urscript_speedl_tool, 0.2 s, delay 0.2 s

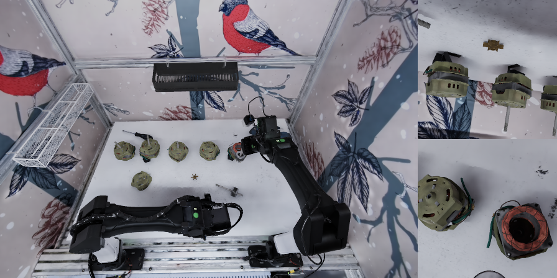R 143 644 508, -33 72 61, 92 11 37, 8. L -54 715 299, -8 64 77, -97 14 -21, 63. Camera 880, -1 77 64, 100 1 0

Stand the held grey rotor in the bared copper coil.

speedl(in_tool([0.016, 0.041, 0.000, -0.12, 0.07, 0.12]), a=5) # right
rq_move(255) # right
speedl(in_tool([0.000, 0.000, 0.000, 0.00, 0.00, 0.00]), a=5) # left
rq_move(79) # left
